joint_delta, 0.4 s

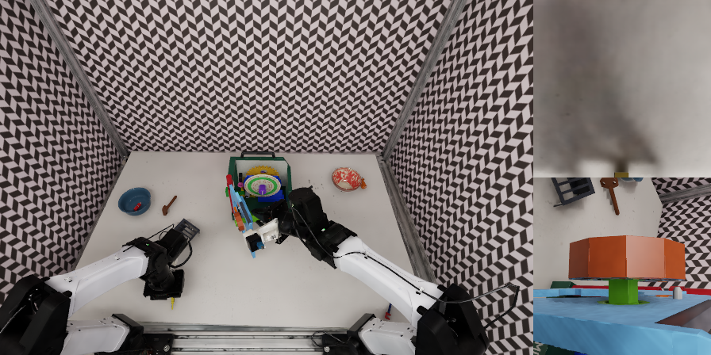R joints 36 72 49 -5 -19 -84, 286 -27 225, 48 76 -45, 46 21 86, 20. L joints -26 74 34 -54 2 -33, 135 231 22, -10 0 -99, 12 -99 -1, 33. Camera -109 -52 870, 64 0 -77, 0 -100 0

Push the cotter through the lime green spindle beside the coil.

R500500500500500500480 L500501499504498500495
